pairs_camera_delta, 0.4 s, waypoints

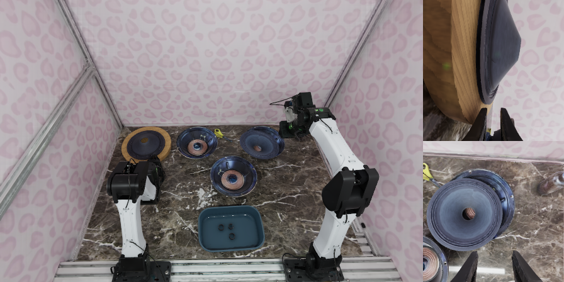R 321 -35 905, -4 17 98, 100 -7 5, 37. L -283 83 1046, -16 -60 78, -10 -78 -62, 17. Camera 906, 0 -64 -77

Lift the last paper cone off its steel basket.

R: position x=+0 y=+0 z=+0 grip=+1 | L: position x=+15 y=-63 z=-104 rotation rx=+4.0 ry=+0.2 rz=-0.6 grip=+1
